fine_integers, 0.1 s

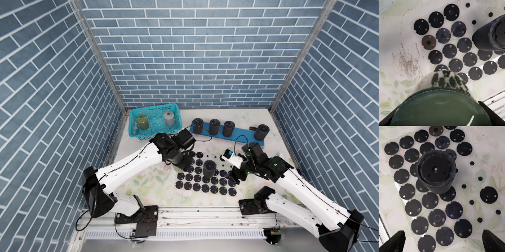R 151 -166 145, 31 48 -82, 82 -57 -2, 86. L 186 82 197, 25 -14 -96, -56 -83 -2, 78. Camera -154 53 883, 63 -3 -78, -6 -100 -1
15079,-16624,14471,-24308,-12713,-7521,8603,18585,8247,19672,29161,-8985,4301,7774

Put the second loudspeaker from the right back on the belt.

17513,-13784,14565,-24718,-11983,-8155,8680,18254,9200,20136,28801,-9130,4511,6632
